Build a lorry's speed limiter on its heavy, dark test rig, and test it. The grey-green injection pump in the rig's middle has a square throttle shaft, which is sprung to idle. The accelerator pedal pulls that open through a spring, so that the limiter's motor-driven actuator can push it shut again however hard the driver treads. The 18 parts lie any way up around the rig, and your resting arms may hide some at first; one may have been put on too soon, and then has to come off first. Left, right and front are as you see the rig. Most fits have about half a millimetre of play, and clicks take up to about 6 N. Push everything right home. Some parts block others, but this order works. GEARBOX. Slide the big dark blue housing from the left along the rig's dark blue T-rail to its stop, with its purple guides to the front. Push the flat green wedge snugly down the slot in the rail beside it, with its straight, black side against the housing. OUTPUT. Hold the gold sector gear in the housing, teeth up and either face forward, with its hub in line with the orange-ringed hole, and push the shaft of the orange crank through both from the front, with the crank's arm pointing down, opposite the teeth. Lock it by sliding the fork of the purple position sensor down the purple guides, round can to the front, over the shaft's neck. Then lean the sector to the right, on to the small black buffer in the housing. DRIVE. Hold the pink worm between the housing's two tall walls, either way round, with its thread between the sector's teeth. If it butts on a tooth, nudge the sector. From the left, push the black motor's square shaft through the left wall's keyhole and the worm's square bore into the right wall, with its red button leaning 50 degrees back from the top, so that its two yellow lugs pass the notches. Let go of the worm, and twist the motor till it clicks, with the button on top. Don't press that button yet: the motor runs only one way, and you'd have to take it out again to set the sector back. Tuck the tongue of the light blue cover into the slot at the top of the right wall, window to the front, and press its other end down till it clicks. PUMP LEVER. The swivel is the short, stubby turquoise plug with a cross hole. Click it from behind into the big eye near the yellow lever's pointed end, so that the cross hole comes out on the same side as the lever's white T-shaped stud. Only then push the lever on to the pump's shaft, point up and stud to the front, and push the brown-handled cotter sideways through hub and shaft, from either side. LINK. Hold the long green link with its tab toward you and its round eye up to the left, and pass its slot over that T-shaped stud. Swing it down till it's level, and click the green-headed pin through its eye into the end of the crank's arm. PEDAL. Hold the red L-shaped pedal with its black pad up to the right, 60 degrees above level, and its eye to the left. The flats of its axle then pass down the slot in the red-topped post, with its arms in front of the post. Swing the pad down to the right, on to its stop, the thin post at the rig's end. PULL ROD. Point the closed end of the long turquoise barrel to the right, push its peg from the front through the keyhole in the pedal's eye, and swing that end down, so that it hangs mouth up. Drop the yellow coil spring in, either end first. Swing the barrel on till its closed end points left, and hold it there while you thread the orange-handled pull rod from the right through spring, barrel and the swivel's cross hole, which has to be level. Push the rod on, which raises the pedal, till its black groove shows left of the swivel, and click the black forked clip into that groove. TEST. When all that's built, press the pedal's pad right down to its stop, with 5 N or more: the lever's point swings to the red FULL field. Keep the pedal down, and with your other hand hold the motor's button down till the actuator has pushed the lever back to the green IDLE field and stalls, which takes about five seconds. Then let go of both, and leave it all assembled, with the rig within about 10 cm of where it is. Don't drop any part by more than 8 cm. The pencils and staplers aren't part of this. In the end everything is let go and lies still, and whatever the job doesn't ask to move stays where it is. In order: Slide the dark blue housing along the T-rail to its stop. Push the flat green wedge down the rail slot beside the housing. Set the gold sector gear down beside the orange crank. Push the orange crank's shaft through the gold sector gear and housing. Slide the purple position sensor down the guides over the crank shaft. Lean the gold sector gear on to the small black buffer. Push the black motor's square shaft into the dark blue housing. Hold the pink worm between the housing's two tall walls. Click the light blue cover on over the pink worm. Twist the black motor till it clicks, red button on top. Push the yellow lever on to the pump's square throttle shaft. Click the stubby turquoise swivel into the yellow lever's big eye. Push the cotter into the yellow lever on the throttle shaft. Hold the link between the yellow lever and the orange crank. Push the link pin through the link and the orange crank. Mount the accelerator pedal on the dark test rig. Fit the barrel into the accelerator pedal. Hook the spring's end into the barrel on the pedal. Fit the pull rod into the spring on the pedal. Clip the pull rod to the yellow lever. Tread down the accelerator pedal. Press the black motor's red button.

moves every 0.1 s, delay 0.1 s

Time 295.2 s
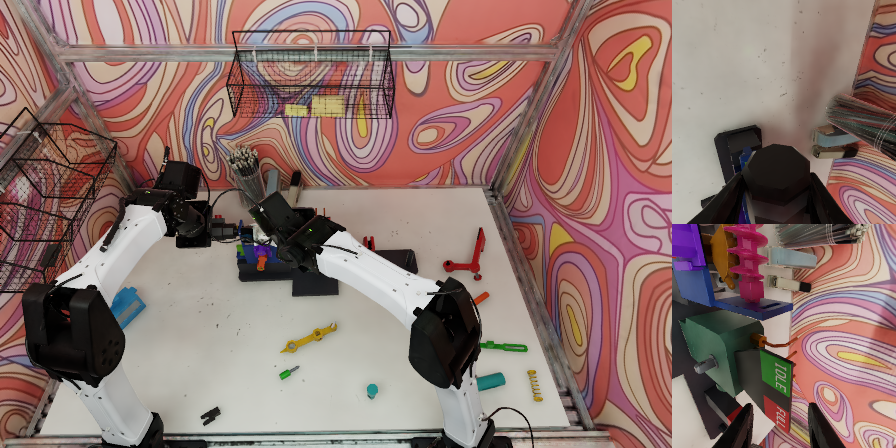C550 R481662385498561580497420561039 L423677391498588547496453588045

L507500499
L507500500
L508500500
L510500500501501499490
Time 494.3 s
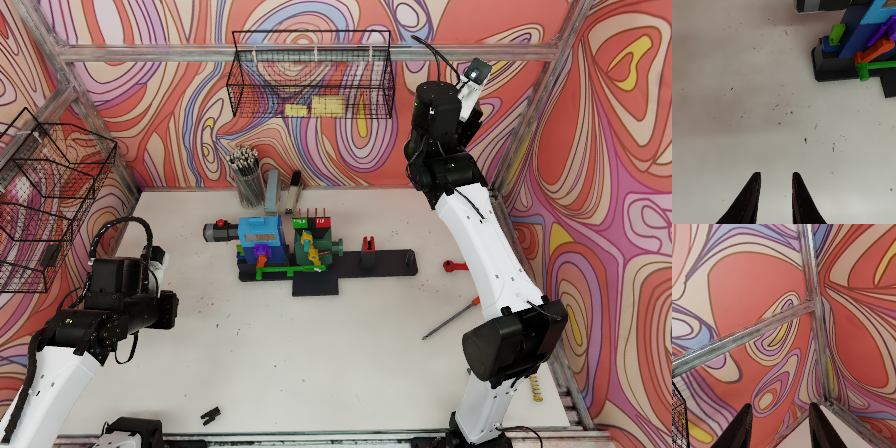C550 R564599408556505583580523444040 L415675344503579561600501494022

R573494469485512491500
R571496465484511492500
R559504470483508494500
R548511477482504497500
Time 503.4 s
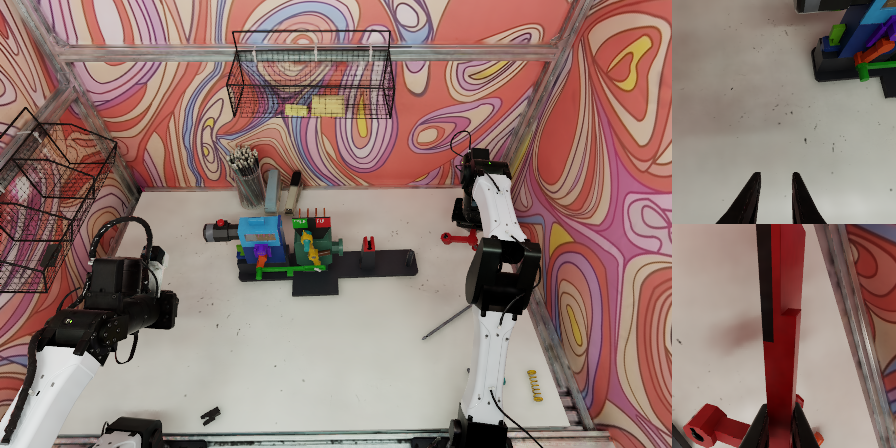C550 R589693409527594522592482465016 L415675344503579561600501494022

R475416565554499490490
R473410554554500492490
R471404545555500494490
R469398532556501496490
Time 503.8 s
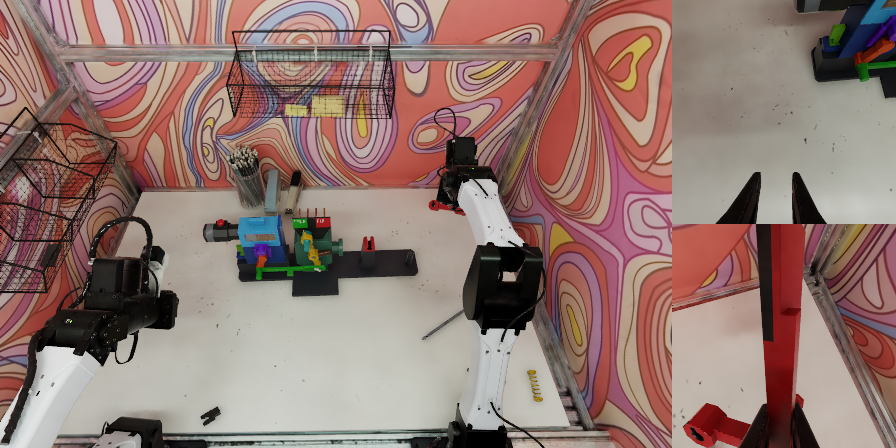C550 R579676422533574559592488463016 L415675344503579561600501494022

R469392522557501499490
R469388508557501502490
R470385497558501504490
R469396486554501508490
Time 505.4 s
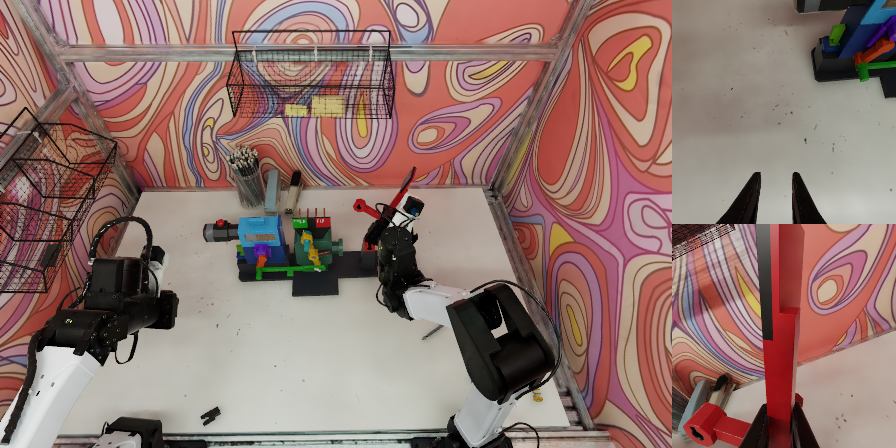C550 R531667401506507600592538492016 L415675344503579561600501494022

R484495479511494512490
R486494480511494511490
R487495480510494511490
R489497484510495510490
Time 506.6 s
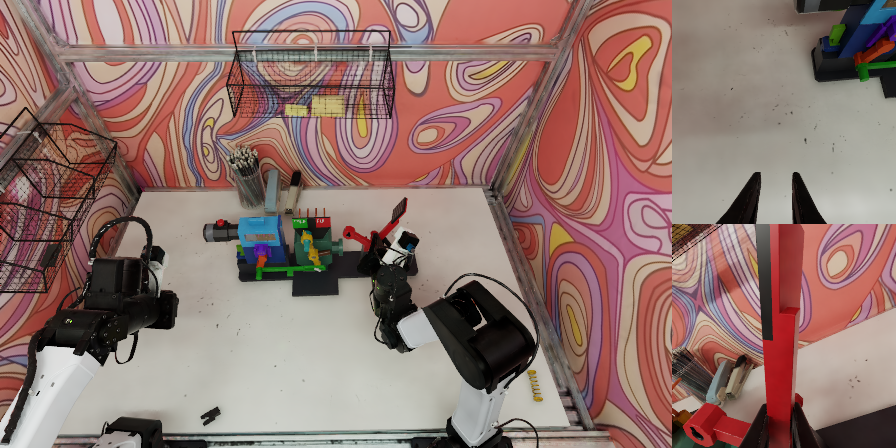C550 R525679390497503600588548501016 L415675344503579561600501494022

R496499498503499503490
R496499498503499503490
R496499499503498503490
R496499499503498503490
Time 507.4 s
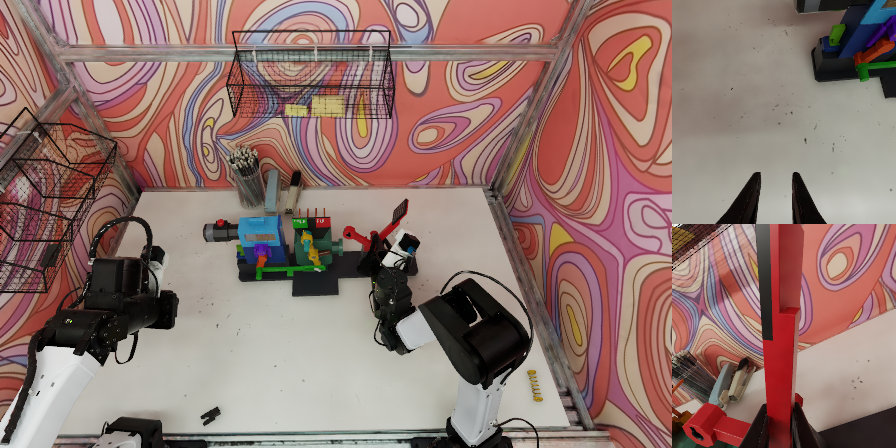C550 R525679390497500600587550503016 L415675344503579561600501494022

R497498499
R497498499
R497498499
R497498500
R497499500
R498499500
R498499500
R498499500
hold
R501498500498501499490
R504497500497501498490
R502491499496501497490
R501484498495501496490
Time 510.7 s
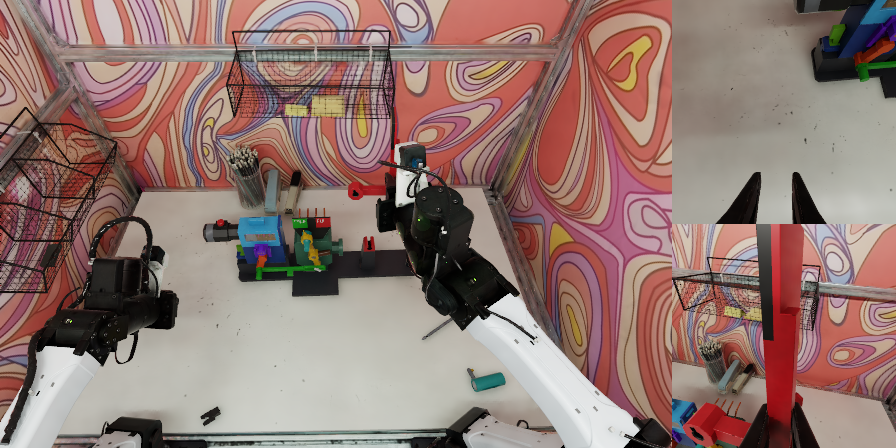C550 R523616373480513597598493521016 L415675344503579561600501494022

R505579509473500474490
R509577504473499474490
R514576498473499475490
R518577494472499475490
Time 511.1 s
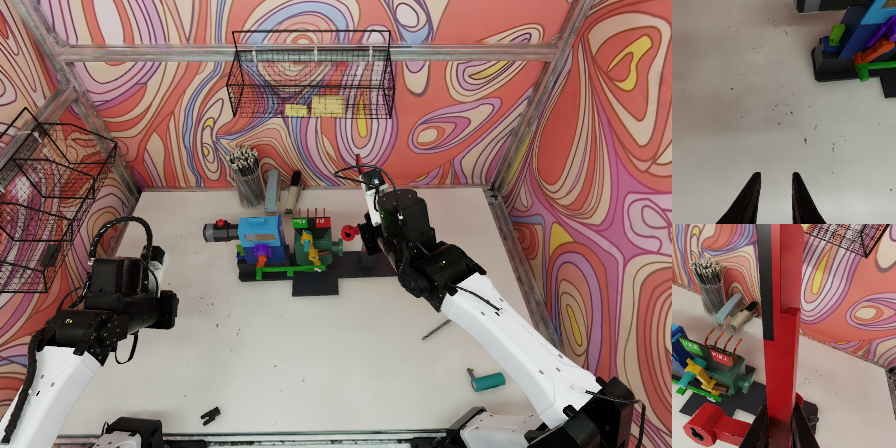C550 R519639375480542588593479531016 L415675344503579561600501494022

R522574488472498475490
R525574483471498475490
R528572477470497475490
R531570473469497476490
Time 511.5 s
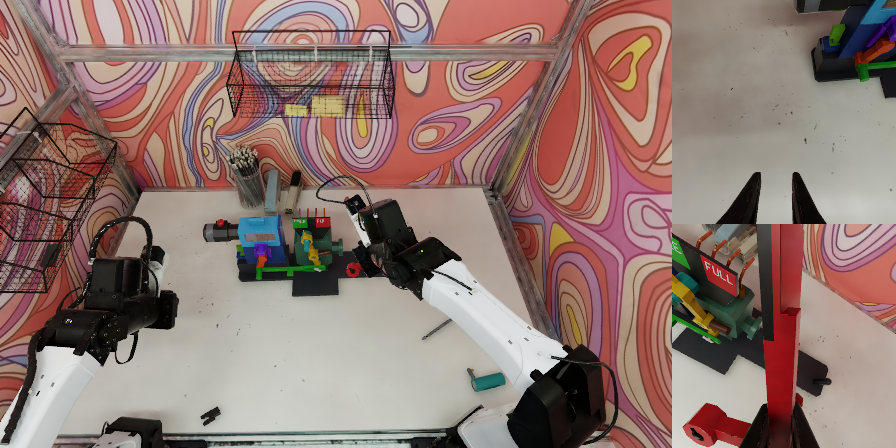C550 R519665371487572568583471547016 L415675344503579561600501494022

R533564469469497477490
R534558467470497478490
R534548468473497479490
R533540469475498481490
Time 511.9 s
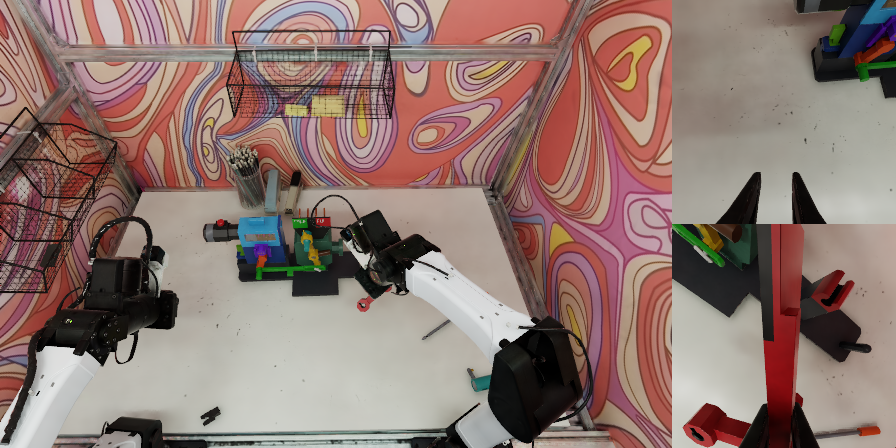C550 R523684363497590544575473560016 L415675344503579561600501494022

R532531473479498483490
R530526476482499485490
R528523481485499487490
R525524485488499488490
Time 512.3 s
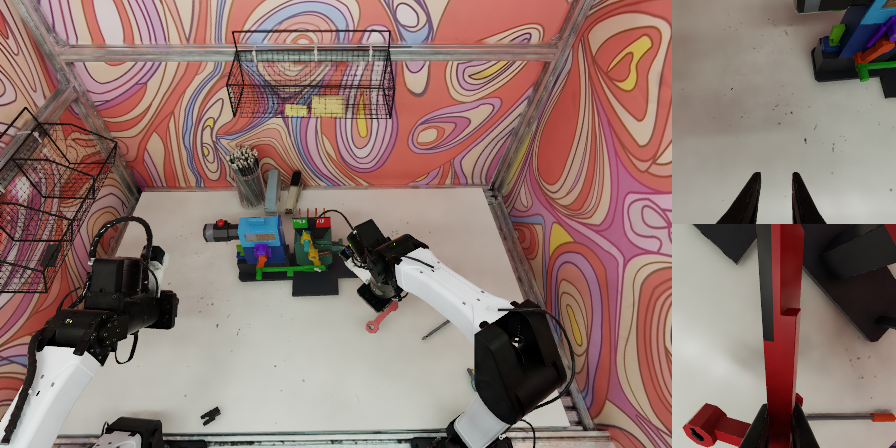C550 R526693357505596526570478568016 L415675344503579561600501494022

R523527490491500490490
R521530494494501491490
R521528495495501491490
R521526495495501491490
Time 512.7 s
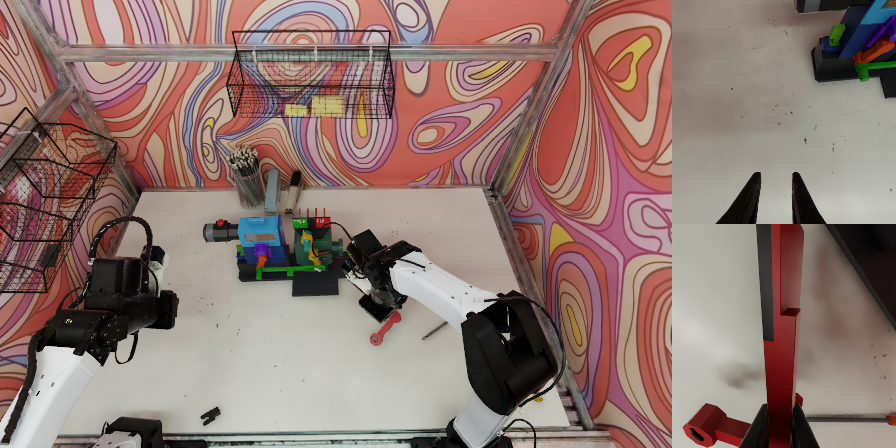C550 R528701353508598519569481570016 L415675344503579561600501494022

R520516497497501492490
R520508498498501493490
R519502499499501493490
R519500499498501493490
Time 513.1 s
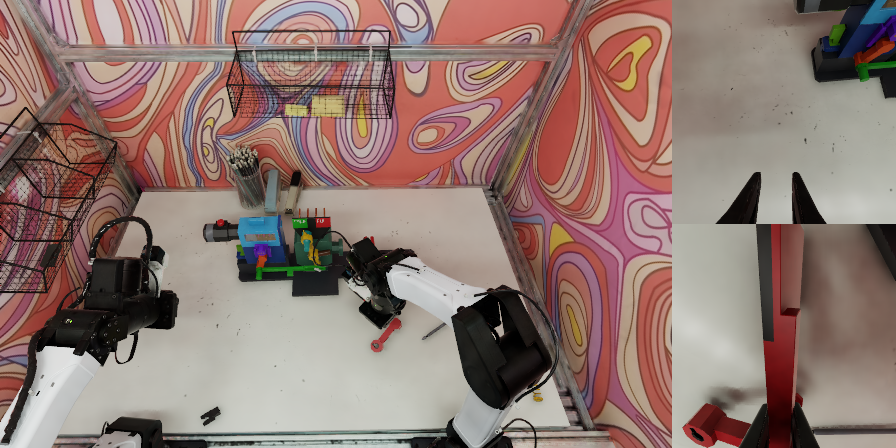C550 R529707352510598516568481571016 L415675344503579561600501494022

R519500498498501493490
R519500498498501493490
R517500497498501493490
R513500497498500494490
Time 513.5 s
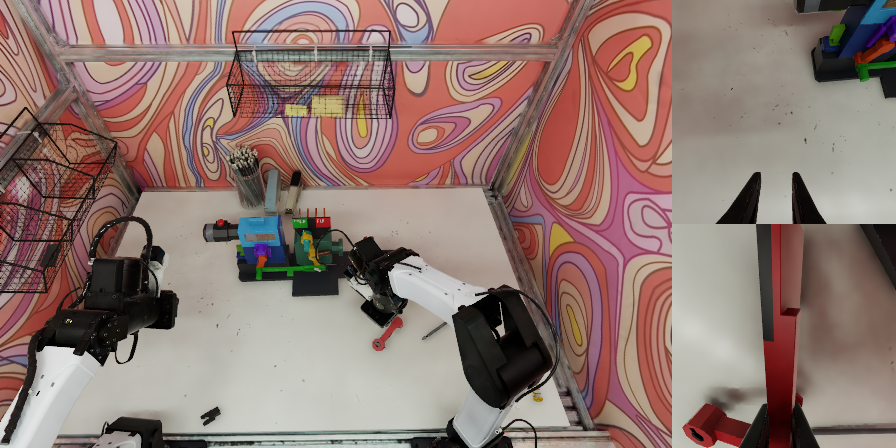C550 R530707353511598516569481570016 L415675344503579561600501494022

R509500497499500495490
R505500499
R502500500
hold
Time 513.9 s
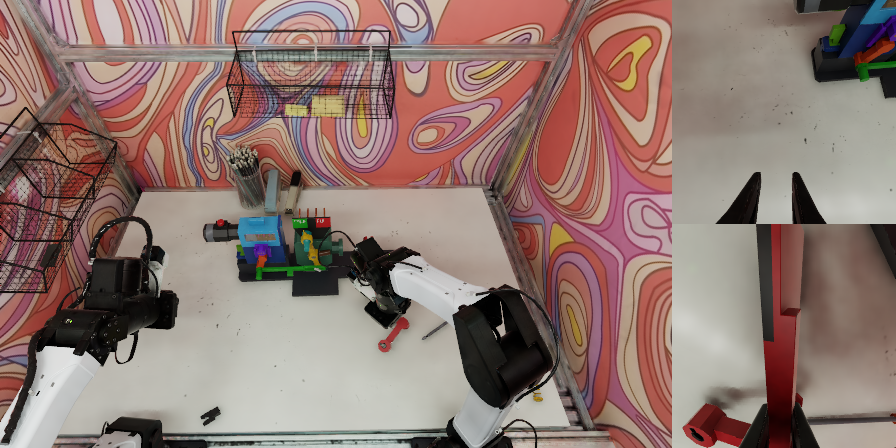C550 R533707352515598515568478570016 L415675344503579561600501494022

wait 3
R498502501
R498503502
R498504502
R498504501
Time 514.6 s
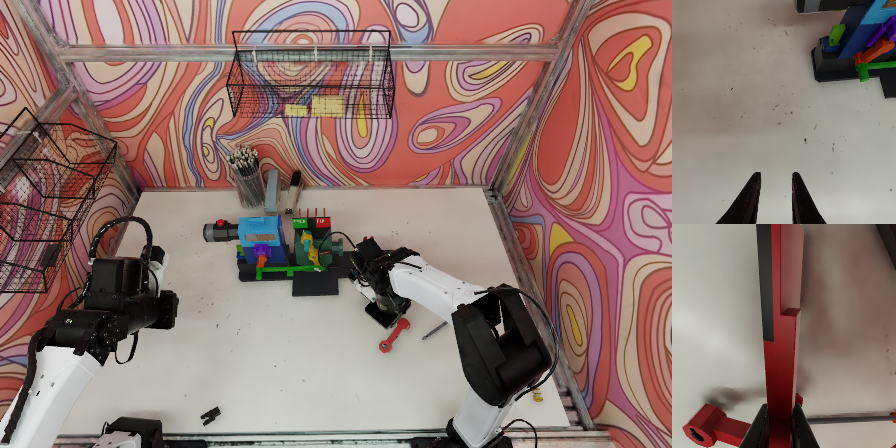C550 R533707352516598515567478571016 L415675344503579561600501494022

R499504500
R499505500
R499504500
R500500500
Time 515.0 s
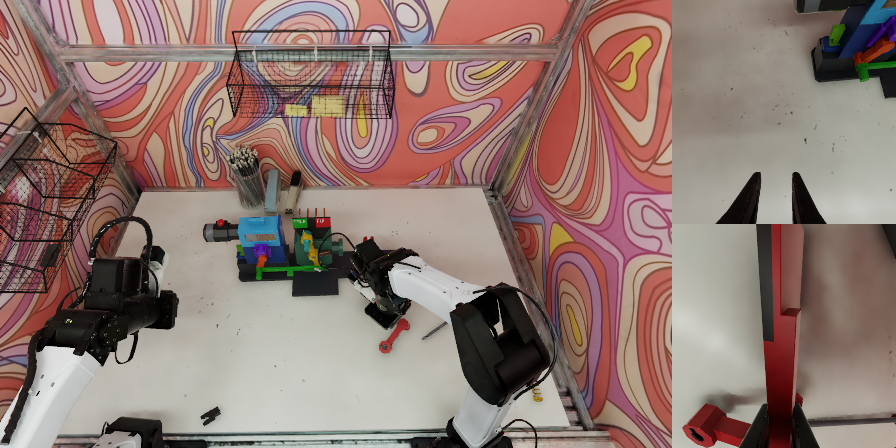C550 R533708352517598514567478571016 L415675344503579561600501494022

R500500500
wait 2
R500500500500500500521
R500500500500501500521
R500500501501501500517
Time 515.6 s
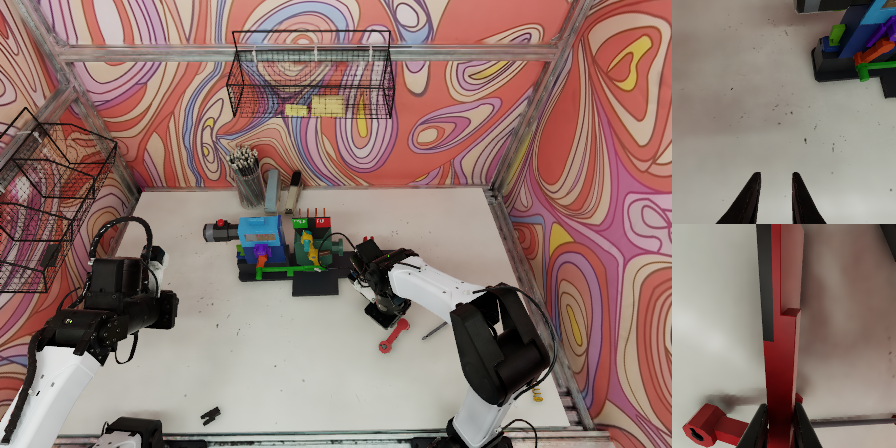C550 R533708352516598515567478571018 L415675344503579561600501494022

R500500502
R501500503504501498500
R501499503506501496500
R501499503508501494500
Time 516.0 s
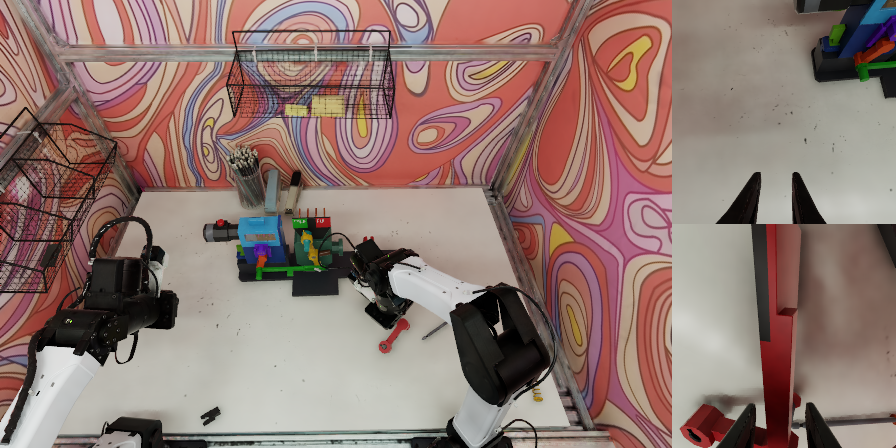C550 R534708353518597516567476570035 L415675344503579561600501494022

R500498504510502493500
R498497504511501493500
R499497504511502493500
R499497503511502493500
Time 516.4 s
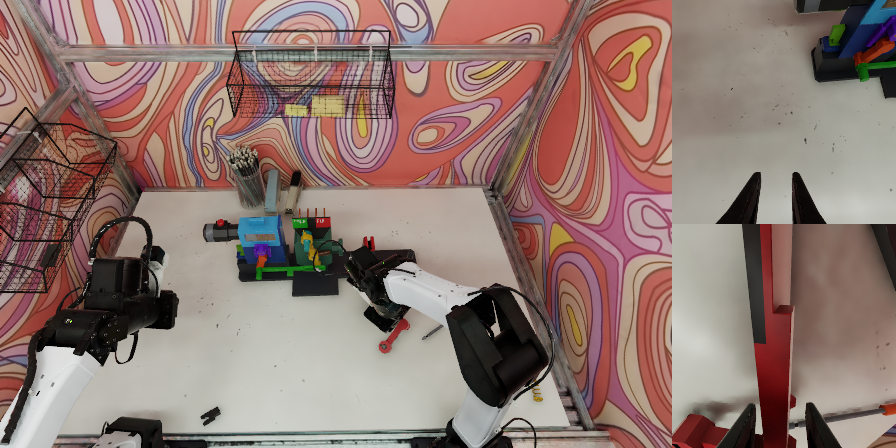C550 R535709353524595521565468569035 L415675344503579561600501494022

R499496503511502493500
R498498501509501495500
R498499500507501497500
R498499500505501498500
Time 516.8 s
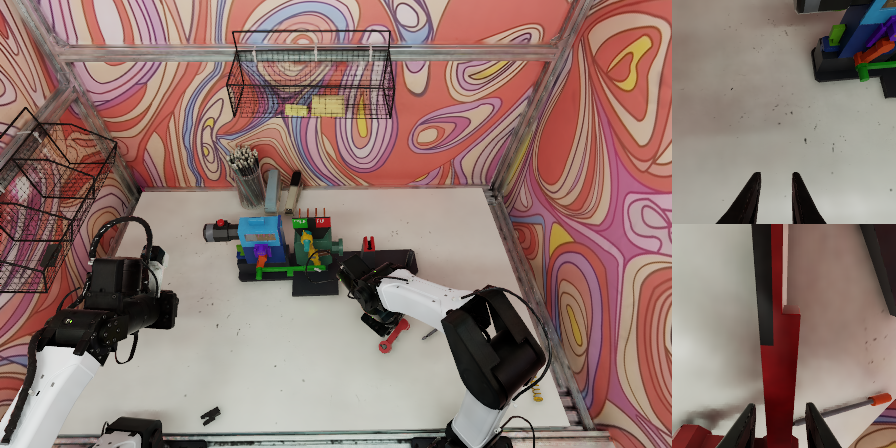C550 R535710353532591528562458566035 L415675344503579561600501494022

R498497501504501500500
R497497502504500500500
R497497501503500500500
R498497501
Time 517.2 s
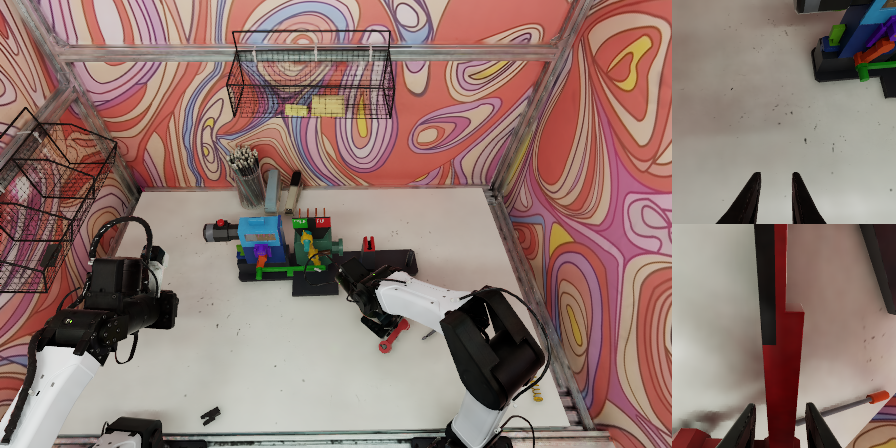C550 R535710352533590530562456565035 L415675344503579561600501494022

R497497501
R498497501
R499498500
R499498500
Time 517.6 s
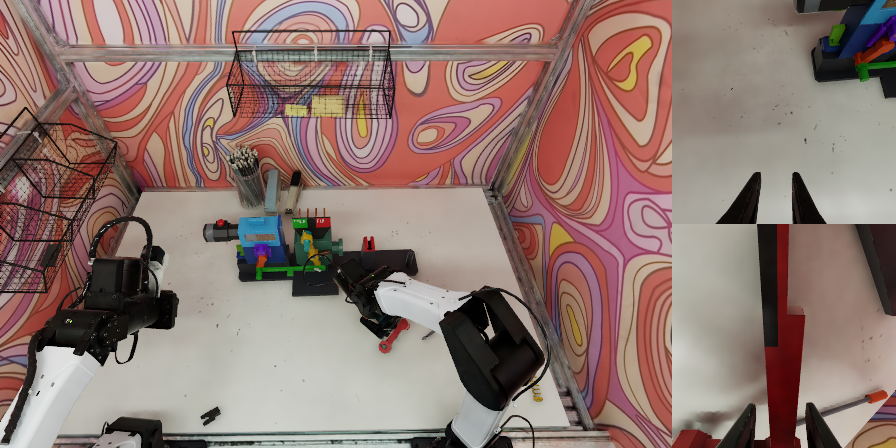C550 R534710353533589531561455565035 L415675344503579561600501494022

R499498500
R499497501
R500497501
hold
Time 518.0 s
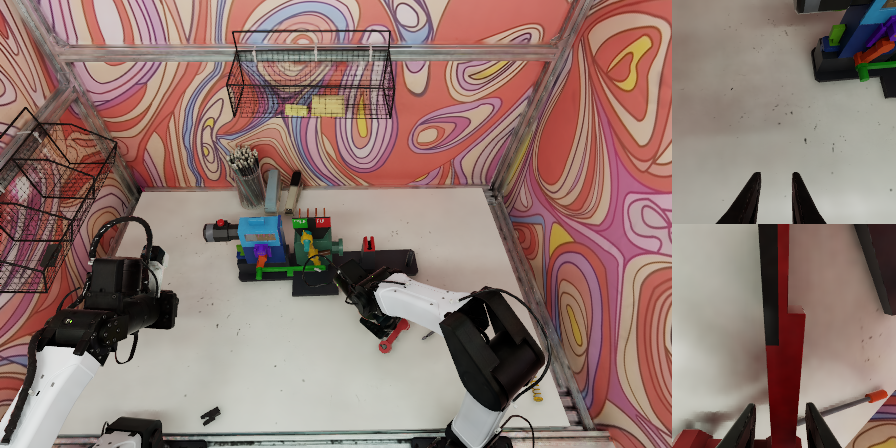C550 R534710352533589531562454564035 L415675344503579561600501494022

hold
hold
hold
R500500500500500500464
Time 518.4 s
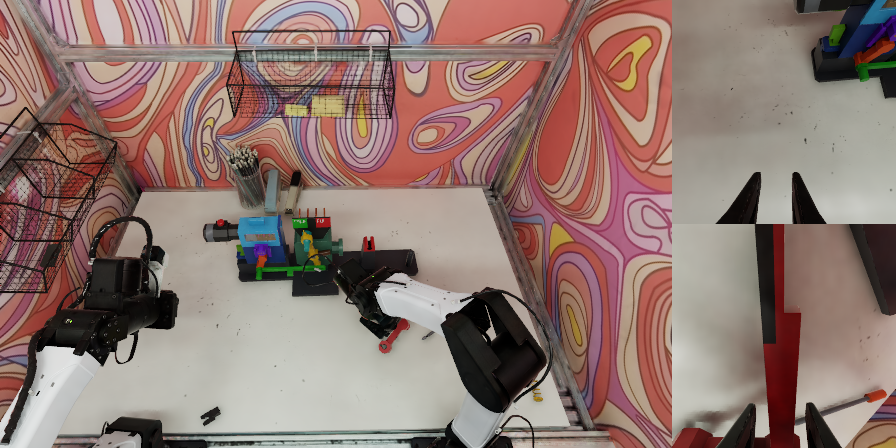C550 R534709353533589532562454564035 L415675344503579561600501494022

R500500500500500500464
R500500500500500500486
R500500500500500500487
R500500500500500500487
R501500498499500500490
R503501497498500499490
R504490496
R504480495497500498490
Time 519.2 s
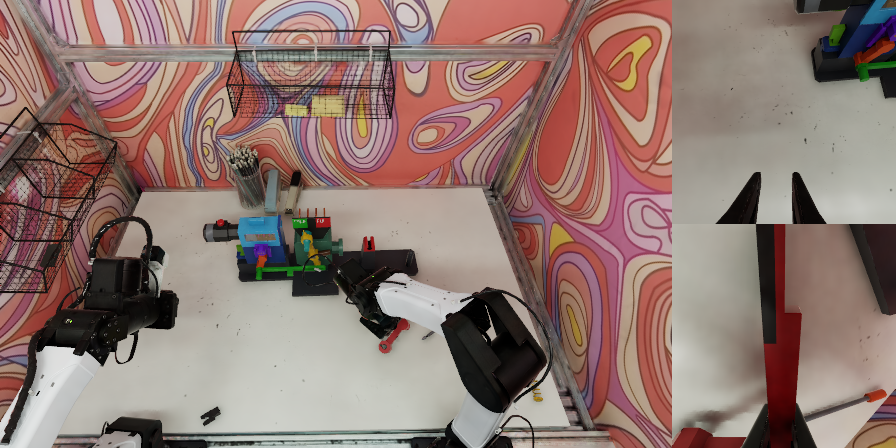C550 R534709353533589532562454564013 L415675344503579561600501494022

R499465505503502502490
R492454517509503507490
R486448530517505513490
R482447538522506516490
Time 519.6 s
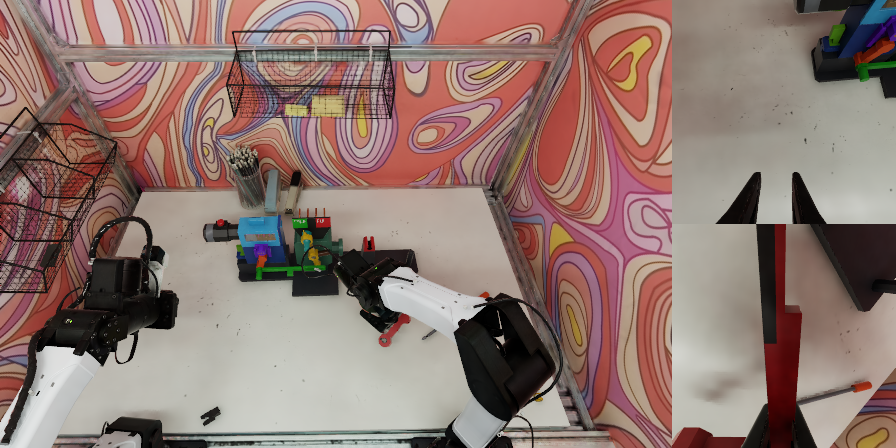C550 R534702353532589533563454563014 L415675344503579561600501494022

R482445542526507518490
R483443545528508520490
R485437544530509521490
R486430544531509522490
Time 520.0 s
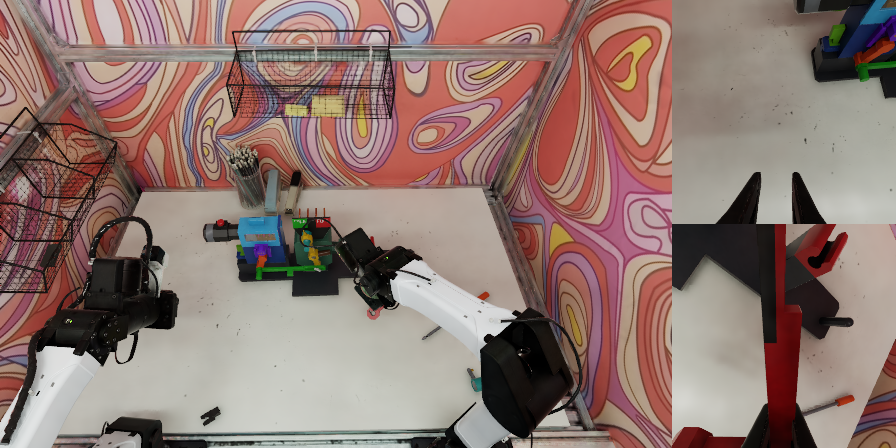C550 R528686364519583553574453548014 L415675344503579561600501494022

R489423542531509523490
R491419540532509523490
R495414535532509524490
R497411531532509524490
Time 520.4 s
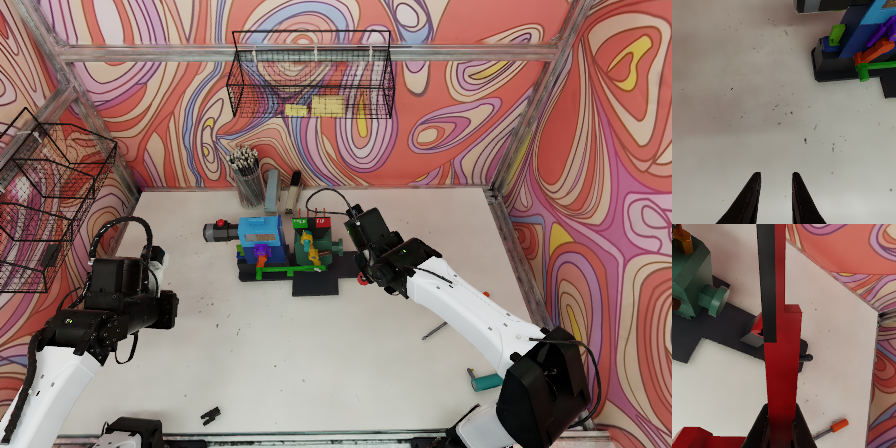C550 R525667373508569572585458531014 L415675344503579561600501494022

R501407526533509525490
R504403522533509525490
R509400516533508525490
R512397512534508526490
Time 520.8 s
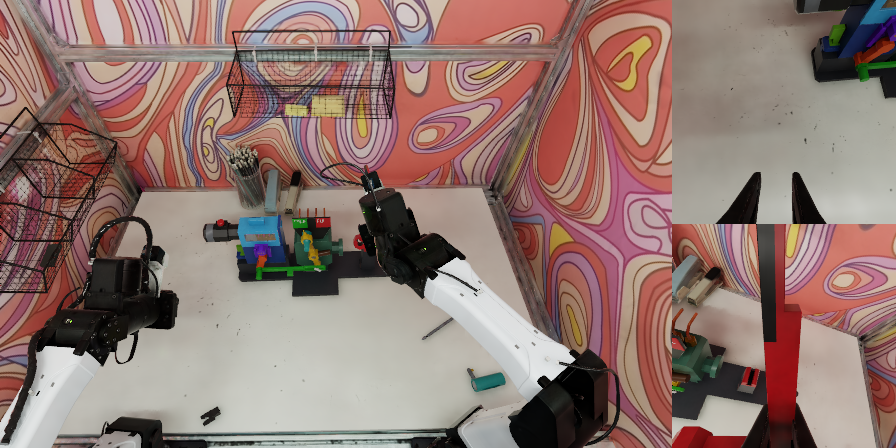C550 R525645379502550587594470515014 L415675344503579561600501494022

R516396505534507526490
R518395500534507526490
R522394493534507526490
R524393487535506526490
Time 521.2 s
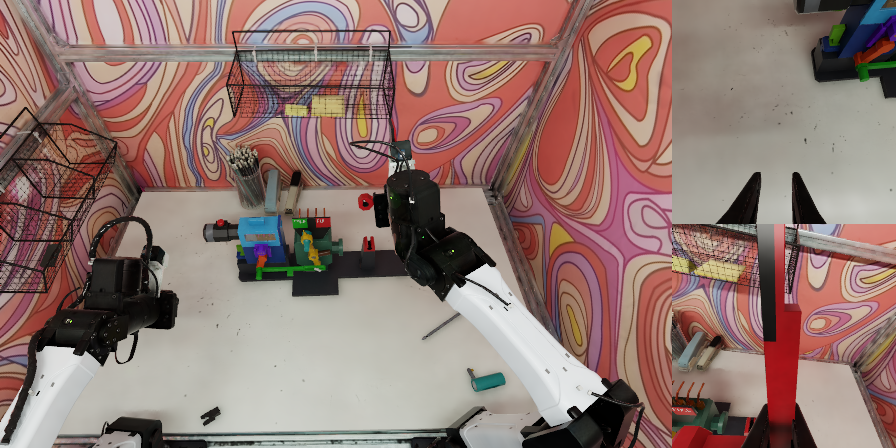C550 R530621379501525597599488502014 L415675344503579561600501494022

R528395480535505527490
R531396475535505527490
R524412480532503526490
R517429486529501524490
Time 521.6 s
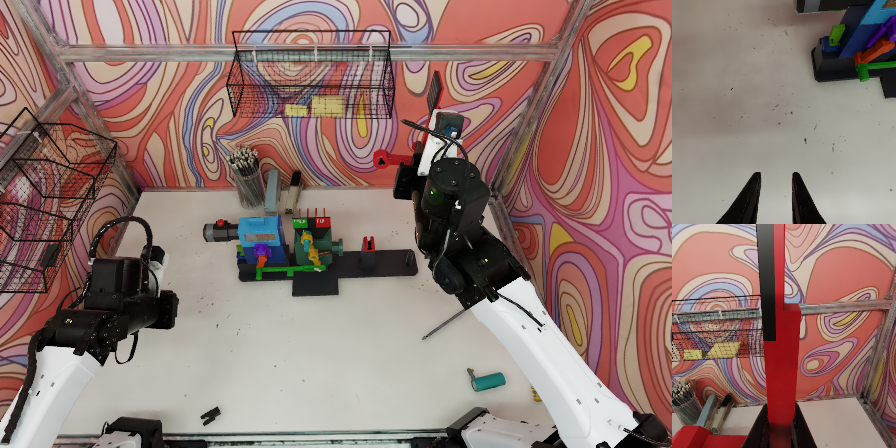C550 R537596374504498600599510496014 L415675344503579561600501494022

R500466506521499520490
R487496523515497516490
R476527537509496513490
R469547545504494510490
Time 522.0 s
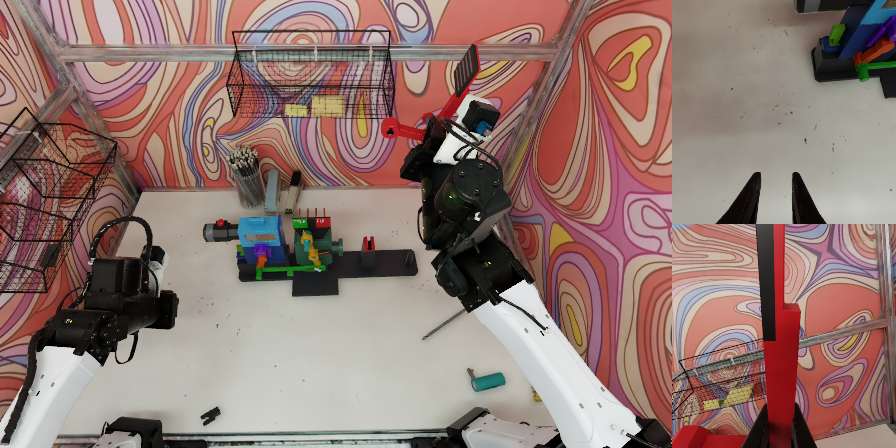C550 R538588375507482598596528498014 L415675344503579561600501494022

R470553542503494510490
R473549535505493511490
R477545527507493513490
R478545523507493513490
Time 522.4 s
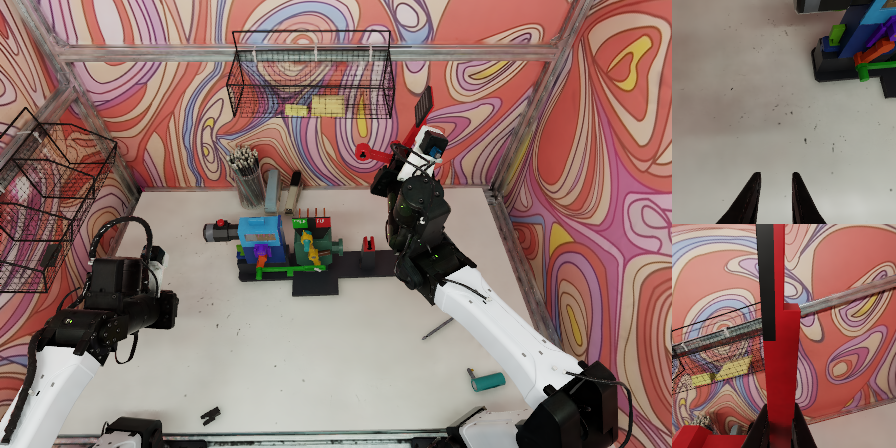C550 R529612388505489599595532499014 L415675344503579561600501494022

R481547518507493513490
R483549515506493513490
R487549509506493512490
R489548506505493512490
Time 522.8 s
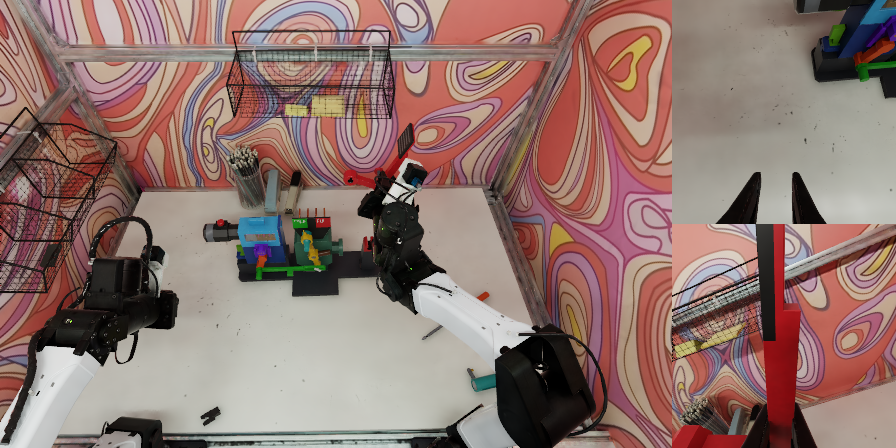C550 R525632394503493600593538500014 L415675344503579561600501494022

R492546501505493512490
R493545498505494512490
R495541494505494511490
R497538493504495510490
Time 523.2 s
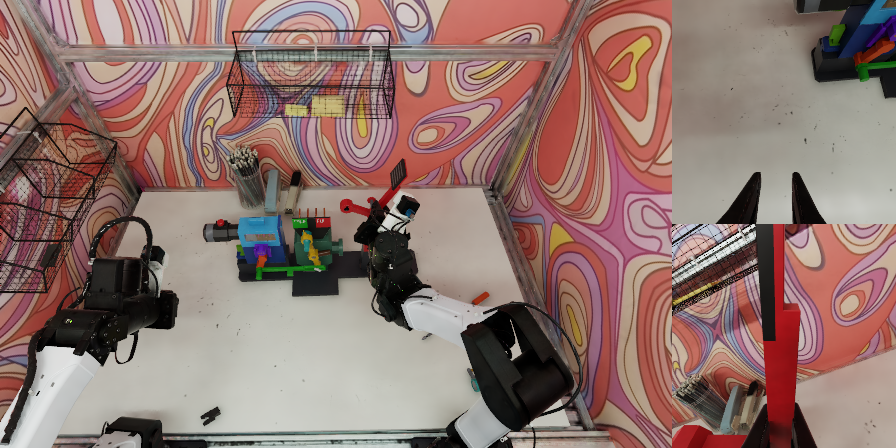C550 R524657394499499600590544501014 L415675344503579561600501494022

R499530492504495509490
R499524492505496508490
R498517495505496507490
R498513497505497505490
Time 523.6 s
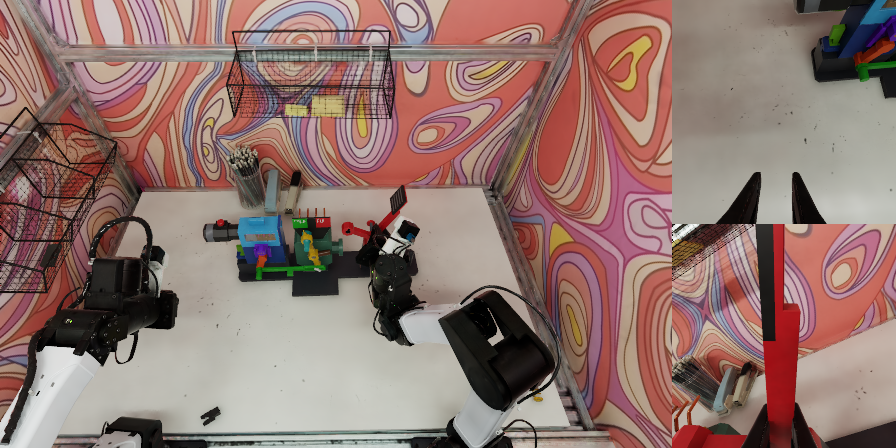C550 R525672390498503600588548501014 L415675344503579561600501494022

R497508500505497504490
R497507501505497504490
R497508501504497503490
R496509501503497502490
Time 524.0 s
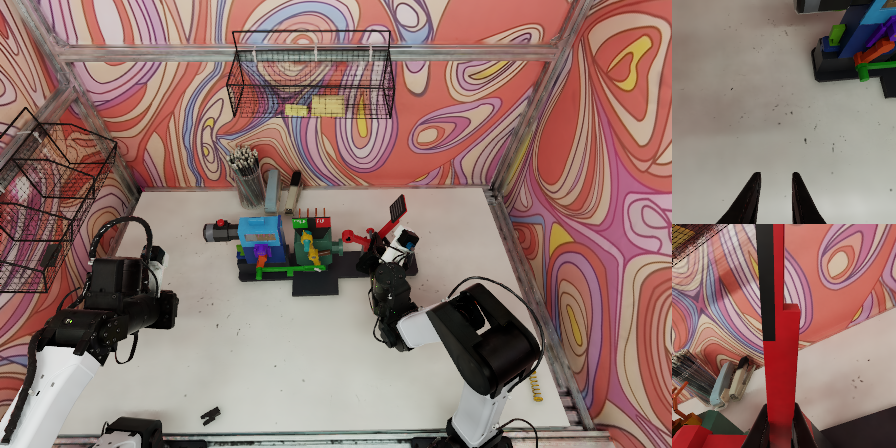C550 R525678390497503600587549501014 L415675344503579561600501494022

R497504501503498502490
R497500501503498502490
R497500501503498502490
R498500501503498501490
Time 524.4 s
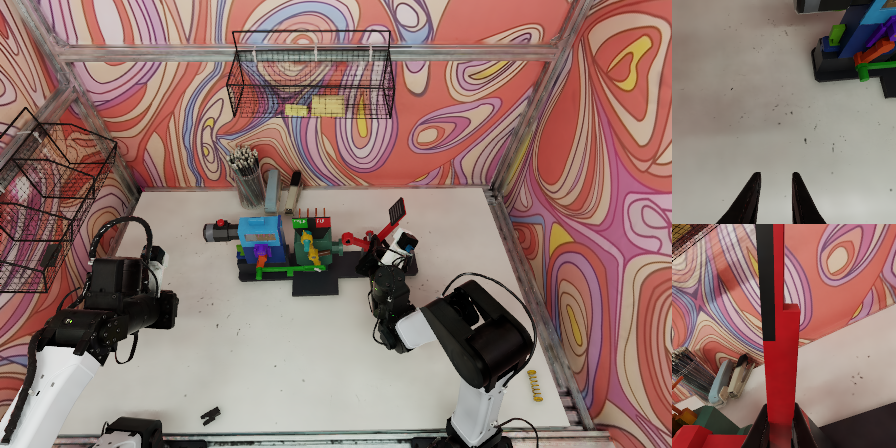C550 R524680390497503600587549501014 L415675344503579561600501494022

R498500501503498501490
R498499501503498501490
R497499500502498501490
R498498500
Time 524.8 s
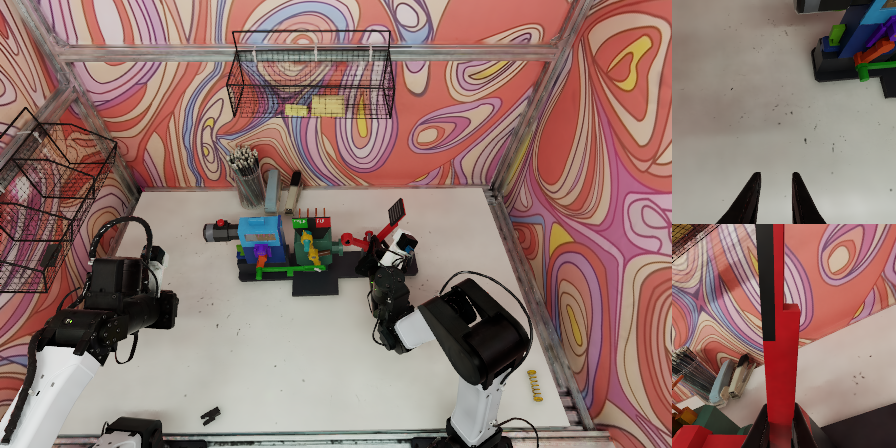C550 R524680390496502600587550502014 L415675344503579561600501494022

R499498500
hold
hold
hold
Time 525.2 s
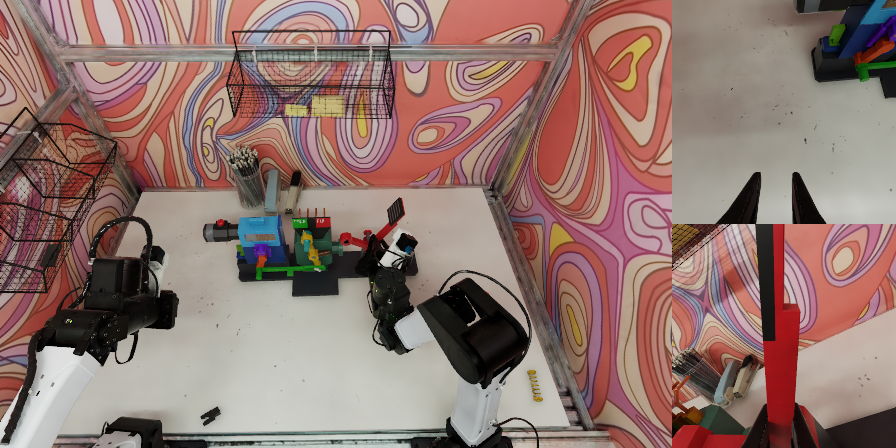C550 R523680390495500600586551504014 L415675344503579561600501494022

hold
R502501502
R504501502
R504501503
R503502502
R502503502
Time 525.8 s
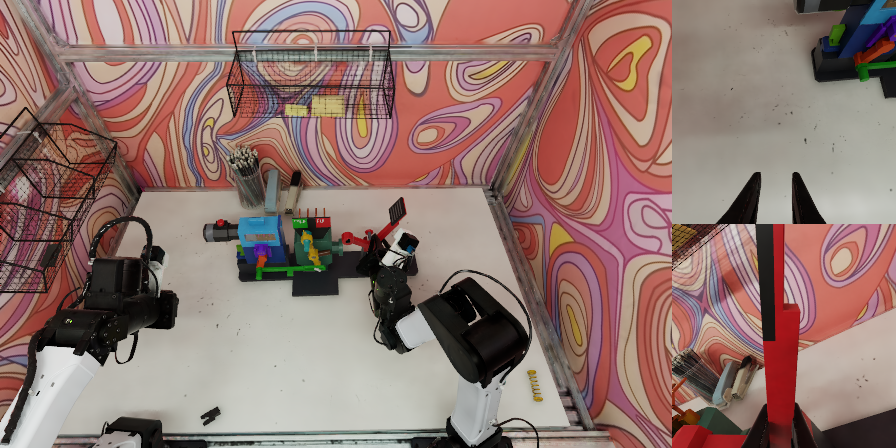C550 R524680390495500600586551504014 L415675344503579561600501494022

R502505502
R502504502
R502504502
R502504502
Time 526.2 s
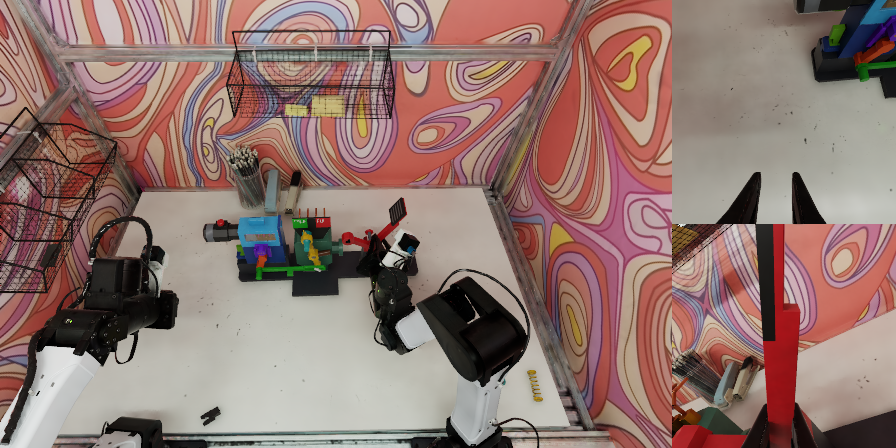C550 R524680390495499600586551505014 L415675344503579561600501494022

R502504502
R502505502
R501504502
R501504502
R501504502
R502504501
R502504501
R501503500
R500502499
R500501499
R500501499498500500490
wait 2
R500502499
R500503499
R500504500
R500506500
R500505500
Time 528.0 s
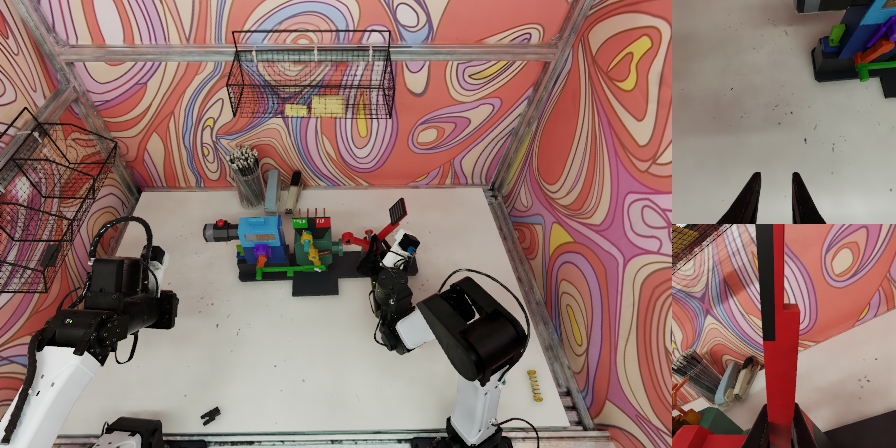C550 R524680390494499600586552505014 L415675344503579561600501494022

R500505500
R500505500
R500505500
R500505500
R500505500
R500505500
R500505500
R500504500
R501503499498500498490
R501501499
R501499499
R501497499
R502495499500500500490
R501490498
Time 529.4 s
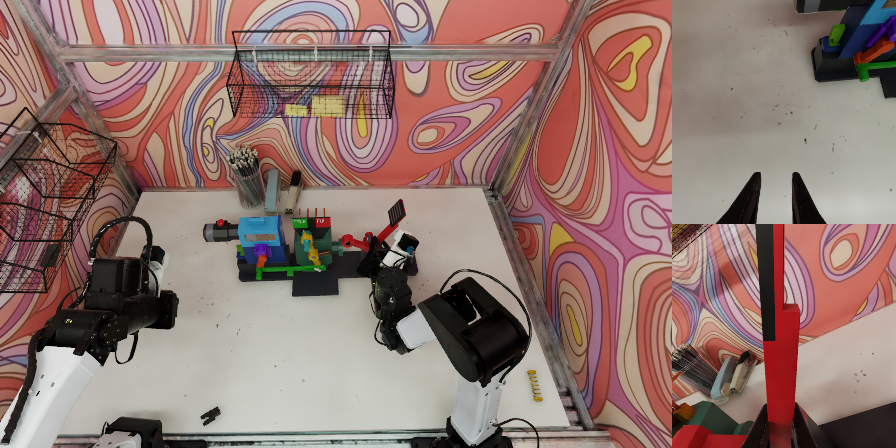C550 R524682390494503600586550504014 L415675344503579561600501494022

R501490498503500501490
R501491498503501501490
R501492498503501501490
R501493499503501501490
R501494499503501501490
R501496499503501501490
R501497499
R501497499
R501495498503501501490
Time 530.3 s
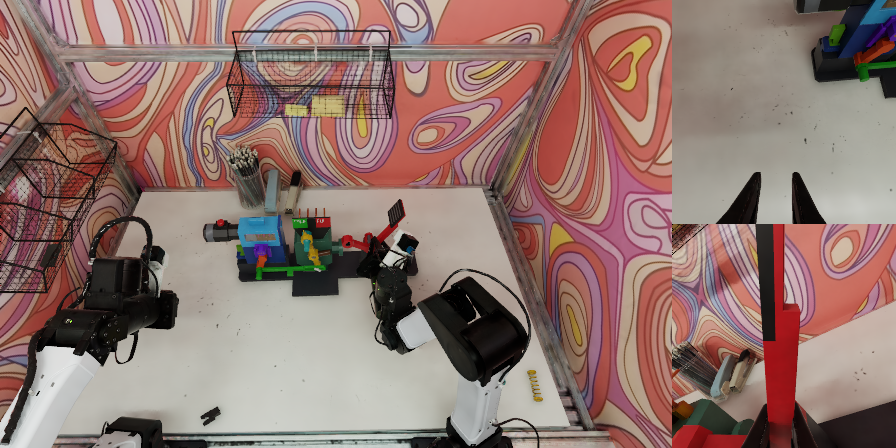C550 R524683390493504600586550504014 L415675344503579561600501494022

R501492498504501501490
R501492498504501502490
R501492498504501502490
R501492499503501501490
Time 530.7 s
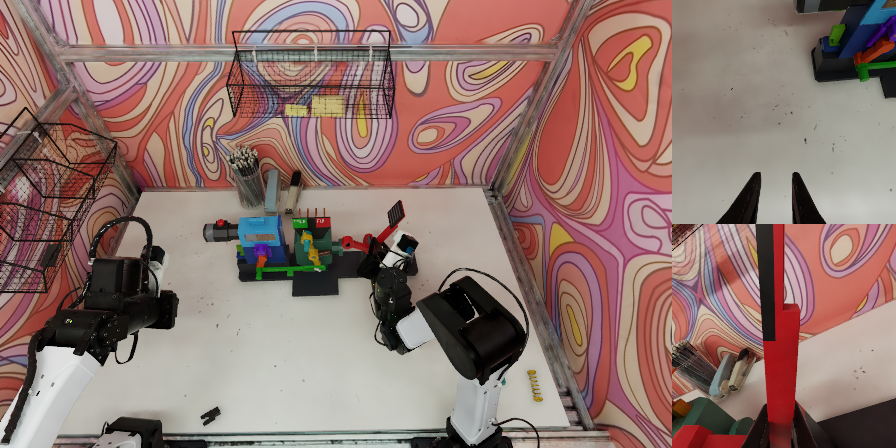C550 R524683390493504600586550504014 L415675344503579561600501494022

R502492499503501501490
R502492499503501501490
R501492499503501501490
R501492499503501501490
R501492499503501501490
R501492499503501501490
R502492499503501501490
R502492499503501501490
R502492499503501501490
R501492499503501501490
R501492499503501501490
R501492499503501501490
R502493500503501501490
R502494500504501502490
R501497500504501502490
R501499501504501502490
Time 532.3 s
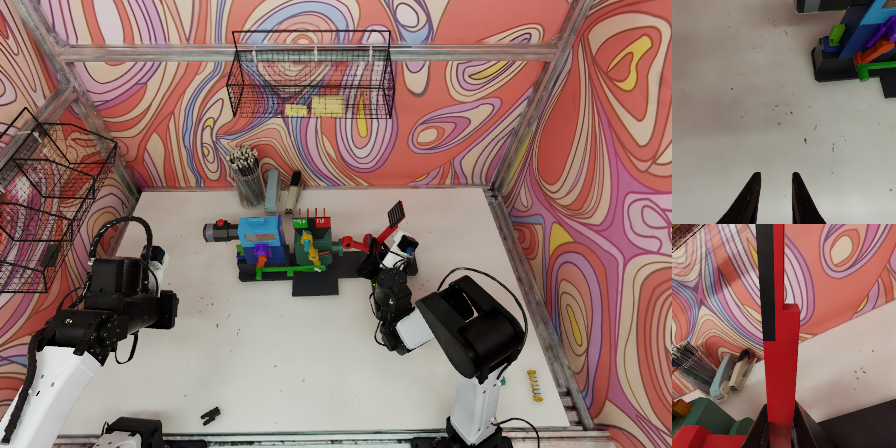C550 R524683390493503600586551504014 L415675344503579561600501494022

R501501501
R500502501
R500502501
R501502501501501500490
